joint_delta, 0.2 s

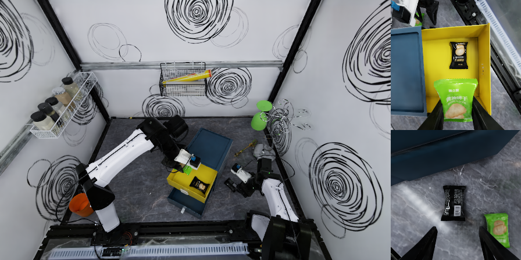R joints -15 57 30 -47 -23 -56, 193 -289 62, 33 31 -89, 69 -73 0, 64. L joints -49 102 114 -88 20 70, 193 -4 264, -11 -39 -91, -86 50 -11, 39. Camera -158 -36 884, 67 -3 -74, -3 -100 1

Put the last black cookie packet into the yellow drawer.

R499498481527477507500 L500500500500500500498
